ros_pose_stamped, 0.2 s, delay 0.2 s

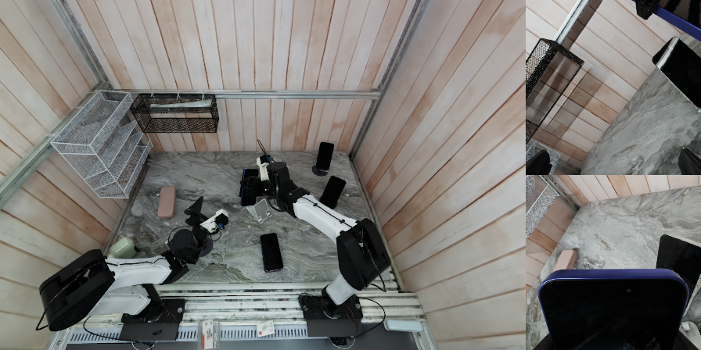R 395 -25 214, 61 64 -47, 41 -76 -50, 71. L 300 121 195, 98 -22 1, -13 -60 -79, 93. Camera -128 -63 888, 64 -1 -77, -2 -100 0
right_pose: {position: {x: 0.3946, y: -0.0249, z: 0.2136}, orientation: {x: -0.851, y: -0.089, z: -0.395, w: 0.334}}
right_gripper: {position: 0.0711}
left_pose: {position: {x: 0.3002, y: 0.1206, z: 0.1954}, orientation: {x: -0.594, y: 0.377, z: -0.668, w: 0.240}}
left_gripper: {position: 0.0933}

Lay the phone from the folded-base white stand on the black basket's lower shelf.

right_pose: {position: {x: 0.4293, y: 0.0607, z: 0.2118}, orientation: {x: -0.889, y: 0.129, z: -0.148, w: 0.414}}
right_gripper: {position: 0.0298}
left_pose: {position: {x: 0.3002, y: 0.1206, z: 0.1954}, orientation: {x: -0.594, y: 0.377, z: -0.669, w: 0.240}}
